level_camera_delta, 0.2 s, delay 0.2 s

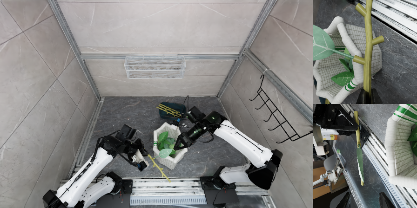R 114 635 256, -68 64 -36, 49 76 43, 37. L -51 703 250, 65 76 4, -64 57 -51, 8. Camera 902, 1 76 65, 100 -1 0

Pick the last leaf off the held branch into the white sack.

R464520490511506508501 L500500500500500500492
